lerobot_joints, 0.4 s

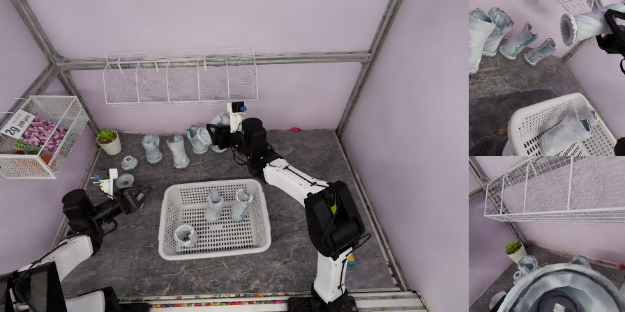R joints 27 107 80 21 -14 22, 497 -4 298, 75 66 -11, 57 -72 -40, 55. L joints 14 71 23 34 60 -30, 324 233 195, 68 -73 -12, -48 -56 68, 88. Camera -116 -50 876, 64 -1 -77, -3 -100 -1
{"right_j1.pos": 27.5, "right_j2.pos": 107.2, "right_j3.pos": 80.4, "right_j4.pos": 20.9, "right_j5.pos": -14.2, "right_j6.pos": 22.3, "right_grip.pos": 62, "left_j1.pos": 13.9, "left_j2.pos": 71.5, "left_j3.pos": 22.6, "left_j4.pos": 34.2, "left_j5.pos": 59.7, "left_j6.pos": -30.2, "left_grip.pos": 100}

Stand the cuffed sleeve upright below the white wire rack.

{"right_j1.pos": 30.5, "right_j2.pos": 118.2, "right_j3.pos": 96.3, "right_j4.pos": 1.9, "right_j5.pos": -3.4, "right_j6.pos": 5.5, "right_grip.pos": 16, "left_j1.pos": 22.8, "left_j2.pos": 68.9, "left_j3.pos": 22.9, "left_j4.pos": 15.6, "left_j5.pos": 59.3, "left_j6.pos": 3.1, "left_grip.pos": 100}
